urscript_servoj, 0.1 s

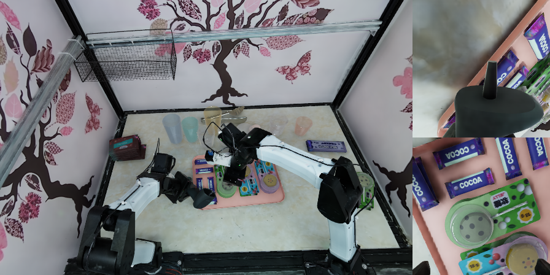R joints 47 115 100 -60 -6 -31, 292 32 123, 9 26 -96, 98 -21 3, 90. L joints -10 78 36 -28 30 -62, 251 189 58, 24 -52 -82, 68 -51 52, 33. Camera -120 76 886, 60 5 -79, 2 -100 -5
servoj([0.8195, 2.0155, 1.7506, -1.0532, -0.1092, -0.5381]) # right
rq_move(0) # right
servoj([-0.1706, 1.3577, 0.6345, -0.4849, 0.5190, -1.0864]) # left
rq_move(162) # left

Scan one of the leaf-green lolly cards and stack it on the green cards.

servoj([0.8273, 2.0287, 1.7656, -1.1090, -0.1282, -0.5526]) # right
servoj([-0.1420, 1.3572, 0.6356, -0.4463, 0.5698, -1.1072]) # left
rq_move(255) # left
